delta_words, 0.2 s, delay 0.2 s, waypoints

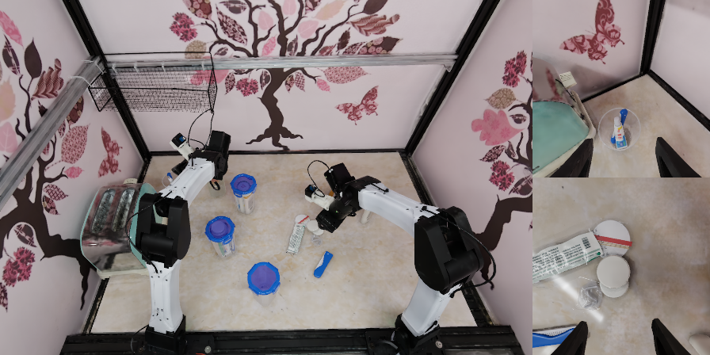R 190 791 479, -20 96 21, 65 -3 76, 59. L -292 675 627, -80 41 43, 49 2 87, 59. Camera 875, -1 77 64, 100 1 0

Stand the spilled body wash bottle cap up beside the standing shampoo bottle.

R left 26 down 10 away 20 tipnear 9 ccw 3 tipright 11 close 1 L down 1 near 1 tipaway 0 open 1
